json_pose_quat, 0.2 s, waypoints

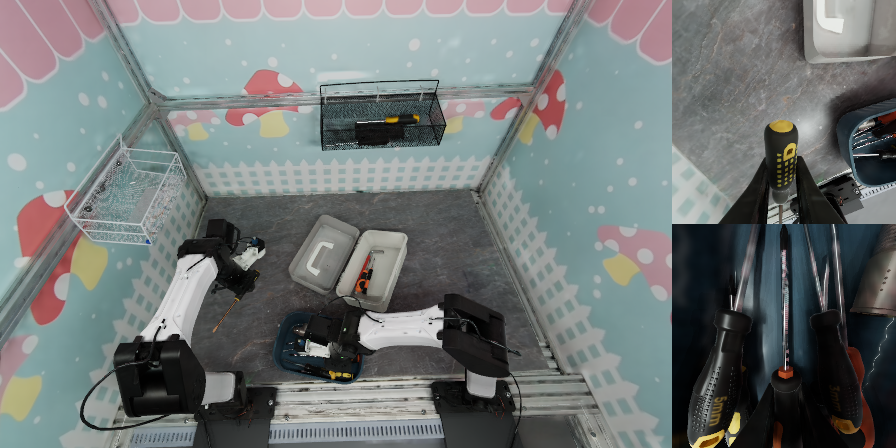R 104 51 19, 3 20 -98, 99 -11 1, 24. L 268 290 145, 17 -11 -98, -52 -85 0, 26. Camera -109 42 890, 62 -1 -79, -3 -100 -1
{"right": {"position": [0.104, 0.051, 0.019], "rotation": [0.063, -0.742, -0.663, -0.077], "gripper": 0.024}, "left": {"position": [0.268, 0.290, 0.145], "rotation": [0.030, 0.958, -0.268, 0.099], "gripper": 0.026}}

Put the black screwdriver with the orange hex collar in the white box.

{"right": {"position": [0.103, 0.051, 0.039], "rotation": [0.063, -0.741, -0.665, -0.071], "gripper": 0.000}, "left": {"position": [0.267, 0.290, 0.145], "rotation": [0.030, 0.958, -0.269, 0.097], "gripper": 0.000}}
